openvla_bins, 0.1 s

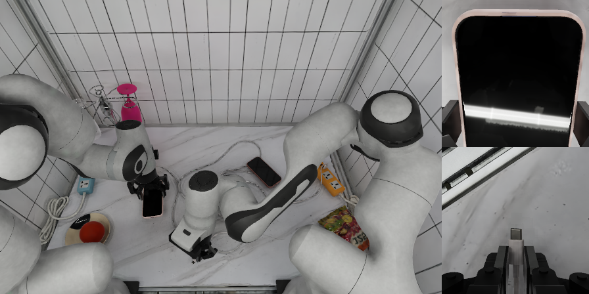R -76 342 791, -11 80 59, -83 -39 39, 11. L -255 181 931, 3 75 66, 99 -12 9, 72. Camera 892, -1 -63 -78

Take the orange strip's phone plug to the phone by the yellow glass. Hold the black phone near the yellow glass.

128 128 128 128 128 128 1 128 128 128 128 128 128 96
